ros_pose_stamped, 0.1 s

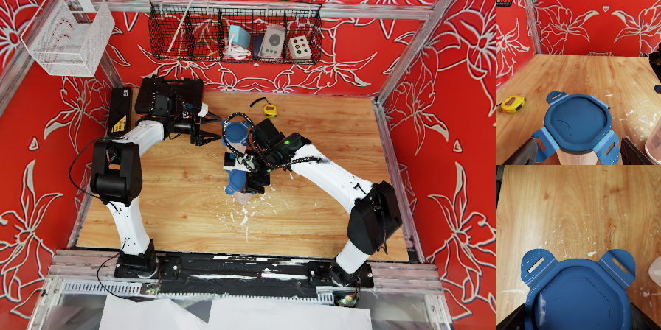R 255 9 153, -2 56 -83, 100 3 0, 86. L 431 106 171, 8 -98 -18, -100 -8 0, 70. Camera -112 -10 908, 48 1 -88, 4 -100 1
right_pose: {position: {x: 0.2547, y: 0.0088, z: 0.1531}, orientation: {x: -0.665, y: -0.688, z: -0.203, w: 0.209}}
right_gripper: {position: 0.0860}
left_pose: {position: {x: 0.4307, y: 0.1062, z: 0.1714}, orientation: {x: 0.563, y: -0.522, z: 0.472, w: 0.434}}
left_gripper: {position: 0.0701}

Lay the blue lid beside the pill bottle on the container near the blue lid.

right_pose: {position: {x: 0.2564, y: 0.0083, z: 0.1505}, orientation: {x: -0.668, y: -0.687, z: -0.200, w: 0.204}}
right_gripper: {position: 0.0751}
left_pose: {position: {x: 0.4304, y: 0.1062, z: 0.1717}, orientation: {x: 0.562, y: -0.522, z: 0.472, w: 0.435}}
left_gripper: {position: 0.0698}
